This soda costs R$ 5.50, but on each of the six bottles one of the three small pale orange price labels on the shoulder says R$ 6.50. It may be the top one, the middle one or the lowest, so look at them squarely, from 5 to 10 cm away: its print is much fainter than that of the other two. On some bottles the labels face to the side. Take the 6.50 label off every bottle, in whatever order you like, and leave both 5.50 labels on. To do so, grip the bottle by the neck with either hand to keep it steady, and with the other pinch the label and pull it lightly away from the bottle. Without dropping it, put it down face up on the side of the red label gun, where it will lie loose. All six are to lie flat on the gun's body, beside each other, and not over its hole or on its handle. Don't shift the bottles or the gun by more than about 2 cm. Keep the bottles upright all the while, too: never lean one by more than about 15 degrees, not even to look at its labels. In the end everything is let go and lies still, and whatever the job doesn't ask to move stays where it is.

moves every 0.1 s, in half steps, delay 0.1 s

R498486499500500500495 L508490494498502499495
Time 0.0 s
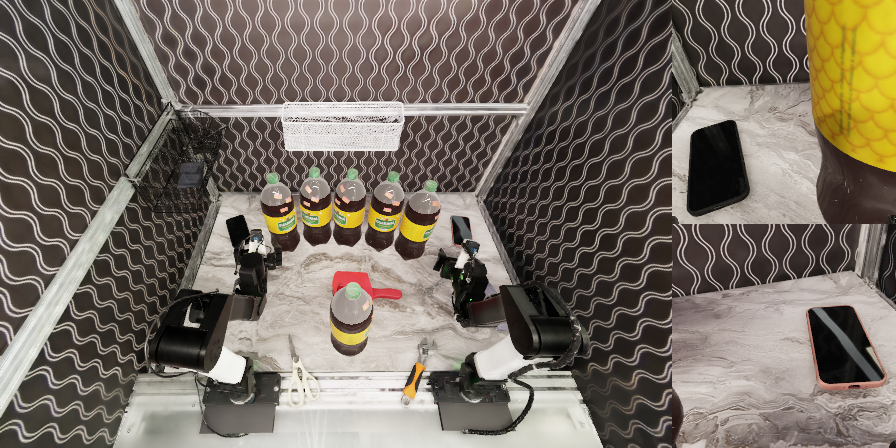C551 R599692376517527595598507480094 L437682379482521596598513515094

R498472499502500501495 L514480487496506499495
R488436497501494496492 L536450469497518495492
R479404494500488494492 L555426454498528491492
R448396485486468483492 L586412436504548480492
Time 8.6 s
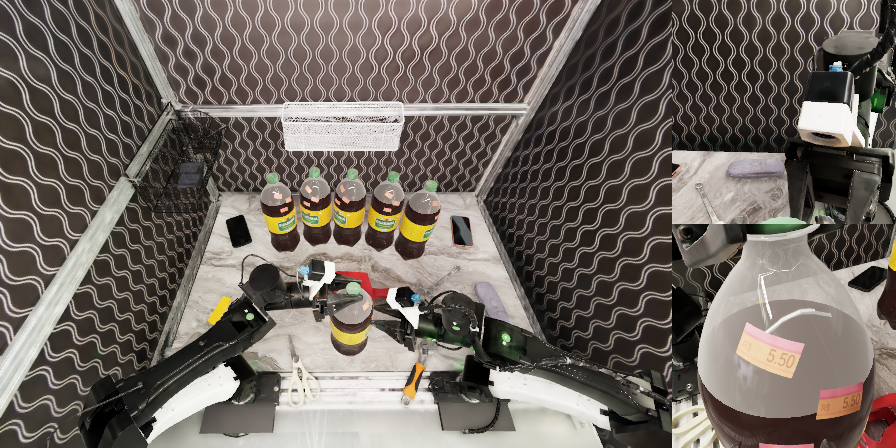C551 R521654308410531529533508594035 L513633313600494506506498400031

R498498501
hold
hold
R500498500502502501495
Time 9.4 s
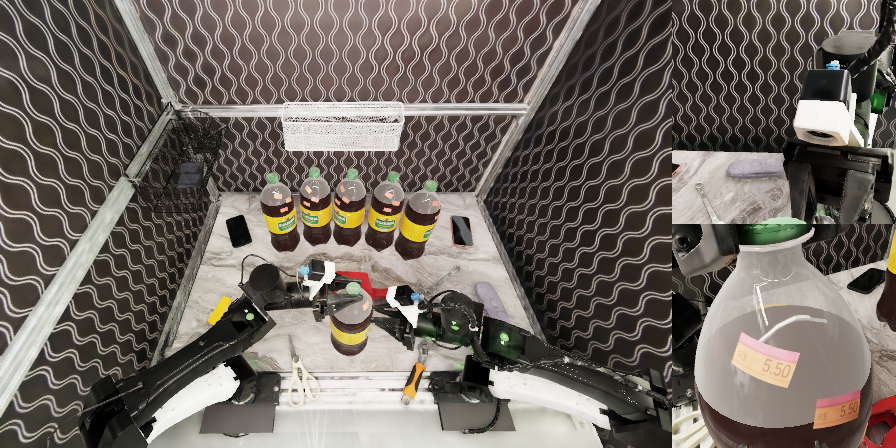C551 R521654309409530530534509594026 L513633313600494506506498400031

R500502500501500498492
R499502498501500498492
R499502498501498498492
R501502498500498500495
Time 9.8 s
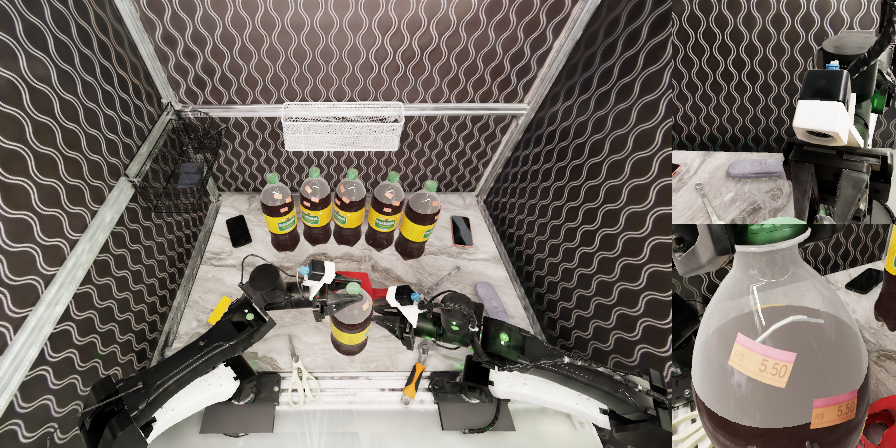C551 R521654309410530531535509593021 L513633313600494506506498400031

R500502500500498500495
R500502500500500500506
R506500495
R512498495
R521494494
R528496491
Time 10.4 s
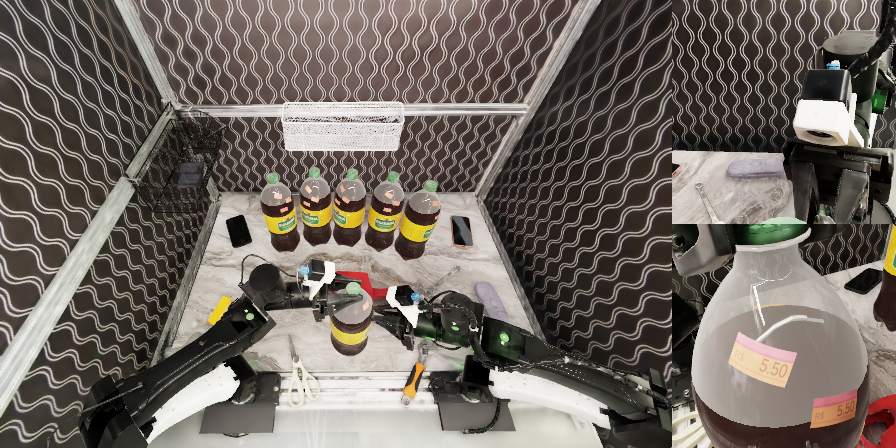C551 R521654309410530531535509593021 L513633313600494506506498400031

R542500500498504491500
R553502511500510487500
R556510537500518471500
R549520554499520454500
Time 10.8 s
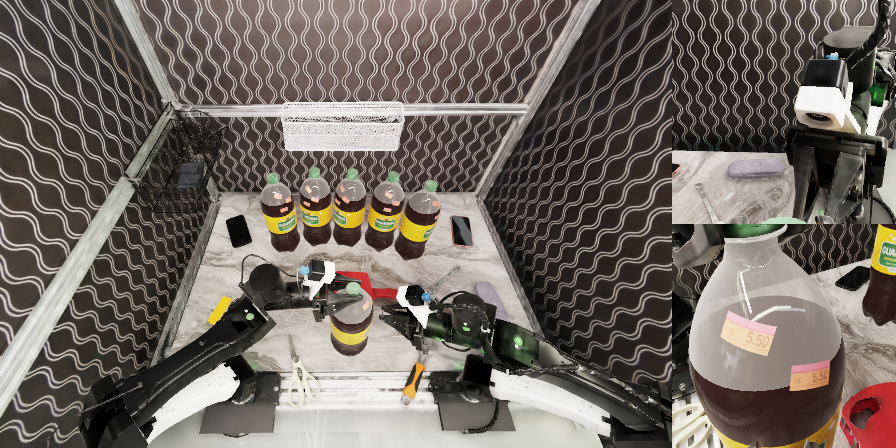C551 R526653309411530533537508593021 L513633313600494506506498400031

R534528562495516440500
R523540565491510431500
R514552565485500423500 L500500500500500500526
R512552564484494420500 L500500500500500500526
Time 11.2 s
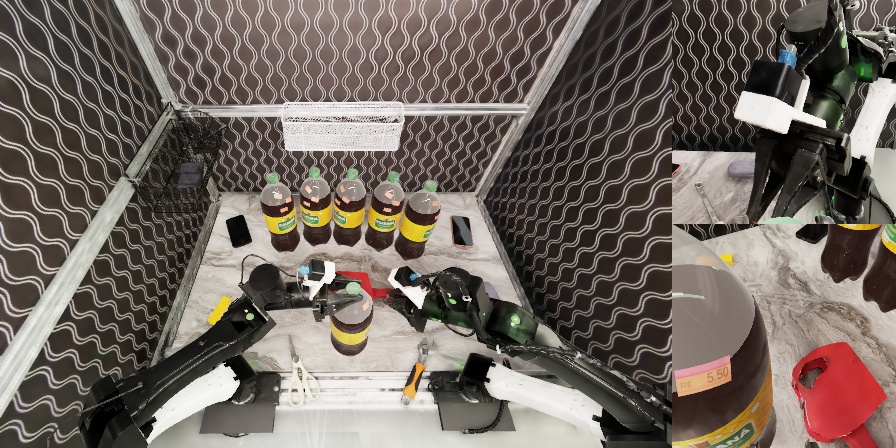C551 R530656321427555540547498588021 L513633313600494506506498400036

R507552567477484420500 L500500500500500500515
R506556566473476421500
R504556564470470425500
R502556557468466430500
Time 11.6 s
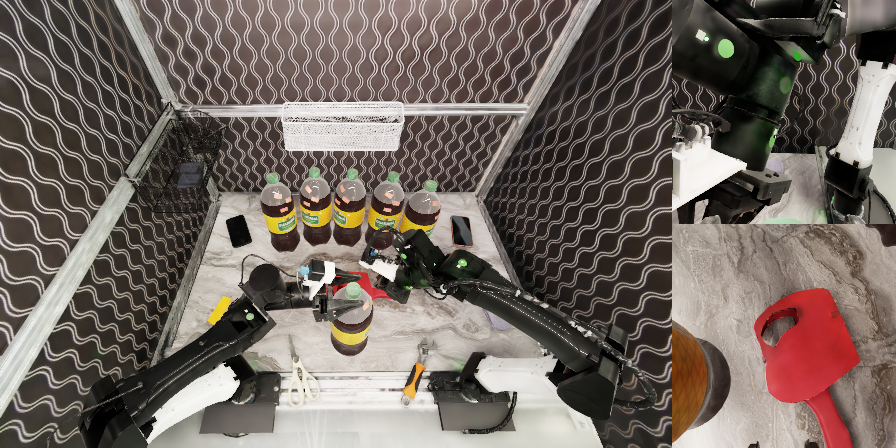C551 R527664336453584528540492591021 L513633313600494506506499400056

R499560554468464432500
R501560554470464433500
R499564552474464434500
R502566549477466435500
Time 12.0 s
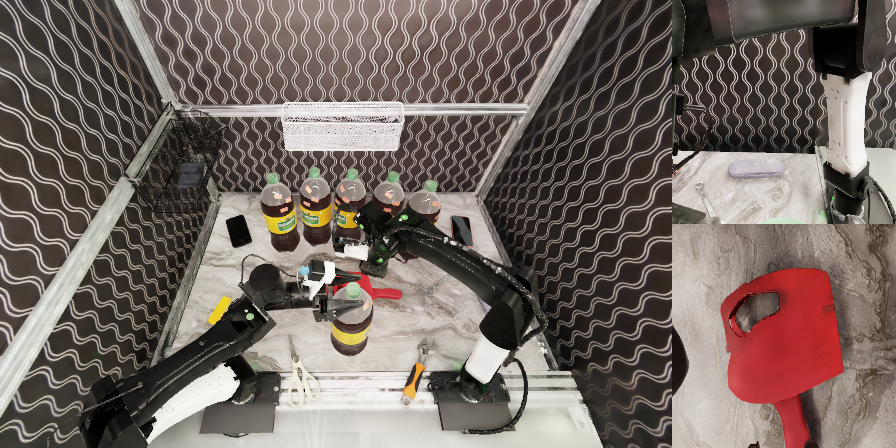C551 R519673350478597510522495597021 L513633313600494506506499400056

R508562529482472449500
R510556515485478460500
R514538494486484475500
R509522490491490489500
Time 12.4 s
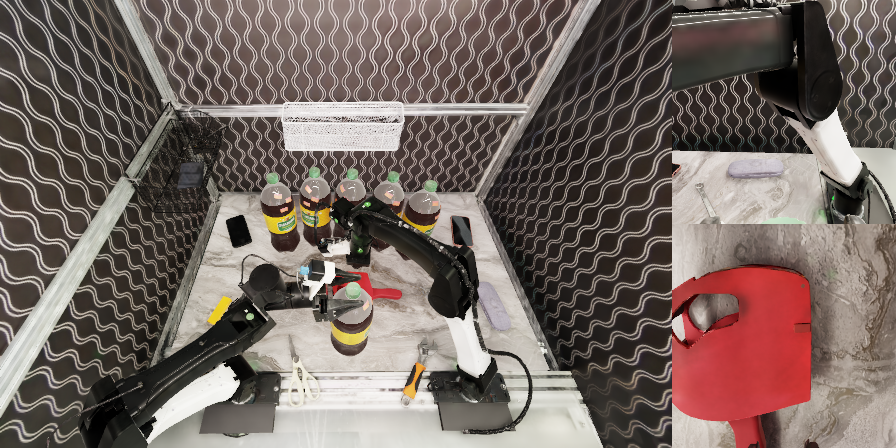C551 R515684360496600503509497600021 L513633313600494506506499400056

R511510484492494493500
R511506484492496493500
R513506485492498493500
R513506483492498493500
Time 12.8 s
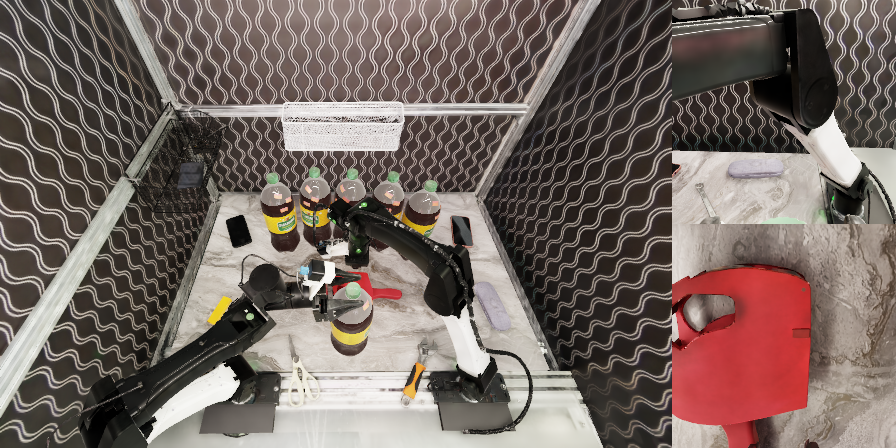C551 R515685360498600503507498600021 L513633313600494506506499400056

R511506482492498493500
R511506482492498493500
R511506484492498493500
R510506486493500494500
R507504490495500496500
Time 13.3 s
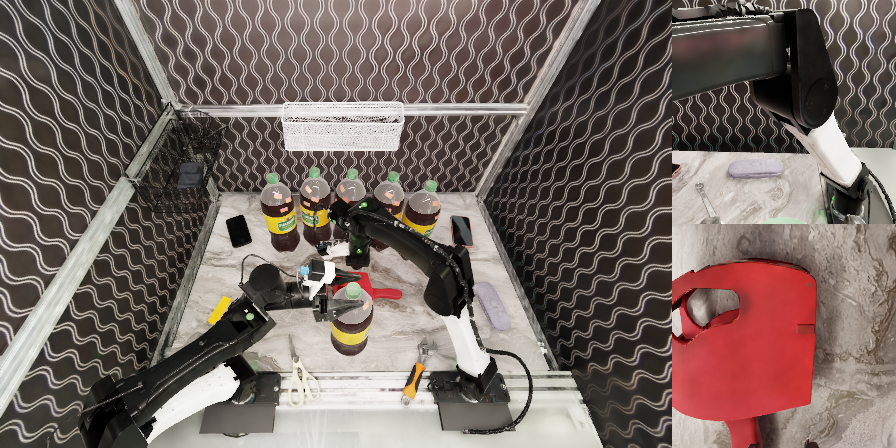C551 R516686359499600501506499600021 L513633313600494506506499400056

R504504493
R501504496
R501504498
R499504498
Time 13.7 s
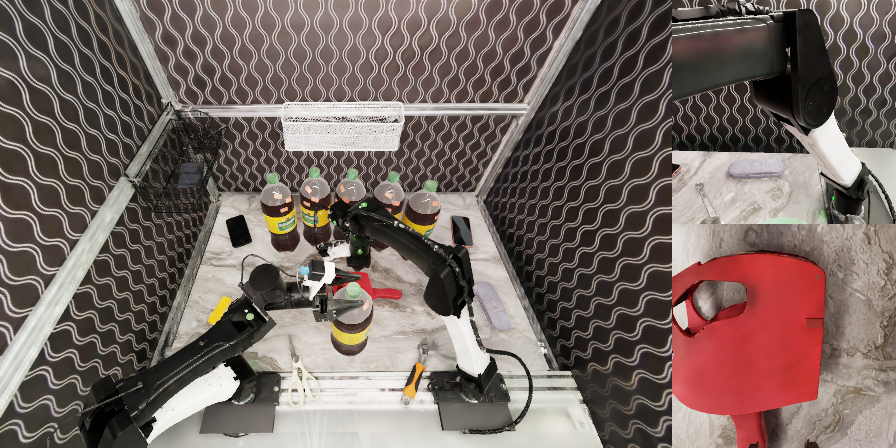C551 R516686358500600500506500600021 L513633313600494506506499400056

hold
hold
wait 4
R499512504 L485500500
R497522503 L471498498
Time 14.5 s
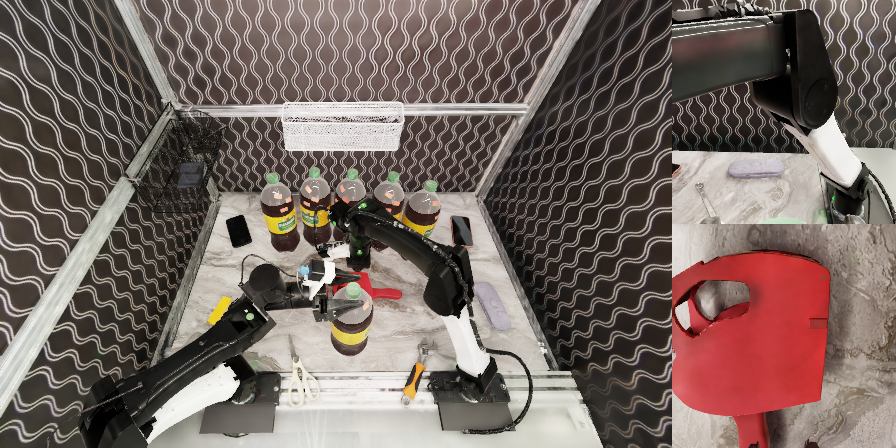C551 R517686358501600499506501600021 L513633313600494506506499400056

R493548508500504500500 L443498494
R487566515503506503500 L419504491
R484572518505506504500 L416502509493498504500
R481570522505508506500 L425502528487494509500
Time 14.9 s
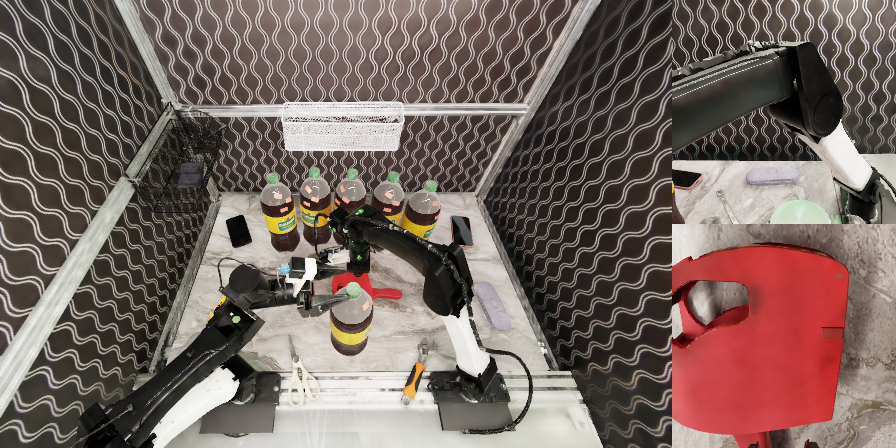C551 R517694357503600496507504600021 L503627315599489511512505401056

R480550525508506509500 L443498565481482509500
R481534523508506509500 L453488595479472508500
R486520519508504507500 L453486624481460509500
R489516518507504506500 L447492645481452509500
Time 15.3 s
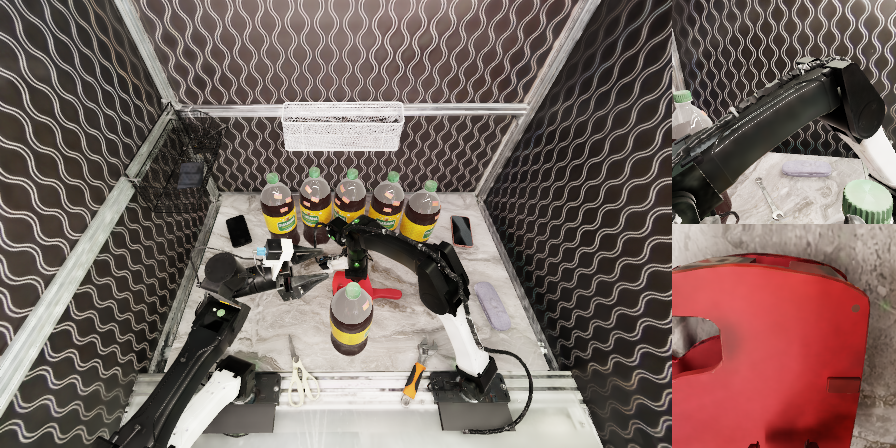C551 R517703357503600496508504600021 L494624324597491523523504403056

R492510514505504504500 L434500656483446509500
R495504511505504504500 L422506659485442510500
R495500511503502503514 L407512654486440511500
R495500511503502503508 L396510647488440511500
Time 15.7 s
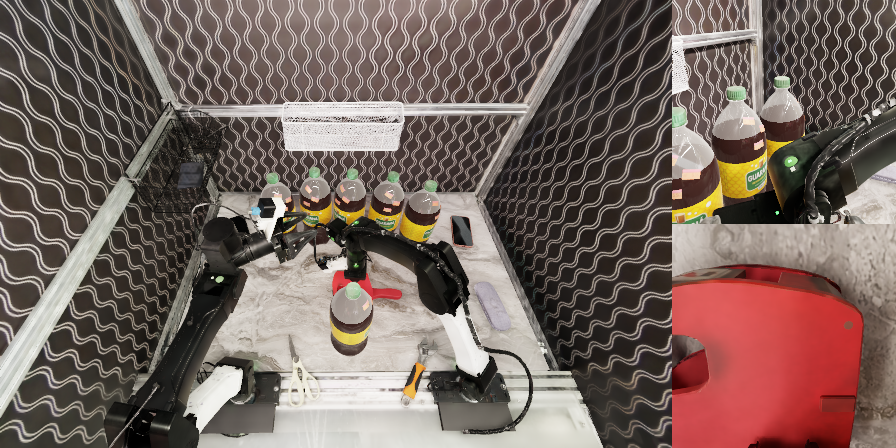C551 R516705358502600497509503600023 L483621353586499551551497414056

R497500512505502504500 L384514639488440513500
R496500513505502504500 L378522633488442513500
R499500510 L378532616485446514500
R502500509 L383540601486452513500
